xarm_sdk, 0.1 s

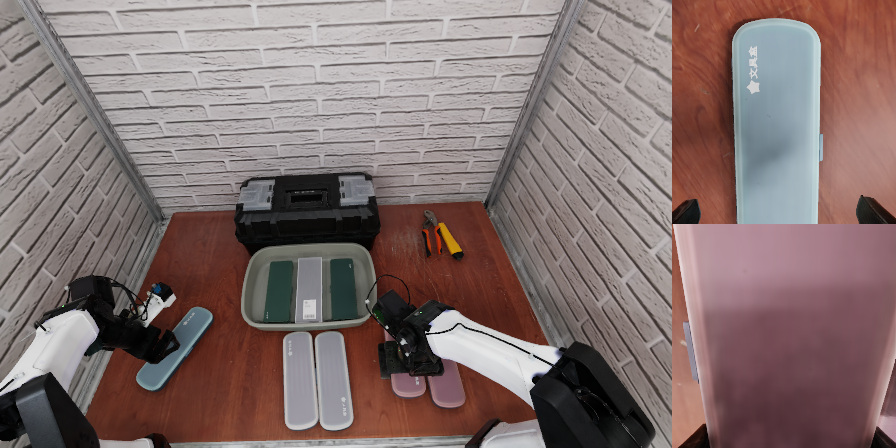R 188 -186 46, 5 -1 -100, 0 -100 1, 74. L 262 382 92, 30 -16 -94, -46 -89 0, 86. Camera -75 -41 822, 68 0 -73, -3 -100 -3
right.set_servo_cartesian([187.8, -185.9, 46.1, 179.5, -3.0, -0.1])
right.set_gripper_position(719)
left.set_servo_cartesian([262.0, 382.1, 92.4, 179.8, -19.8, -27.1])
left.set_gripper_position(839)

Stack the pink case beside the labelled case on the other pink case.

right.set_servo_cartesian([190.2, -184.8, 52.8, 179.5, -3.6, 0.0])
right.set_gripper_position(505)
left.set_servo_cartesian([262.1, 381.8, 92.4, 179.7, -19.9, -27.1])
left.set_gripper_position(850)
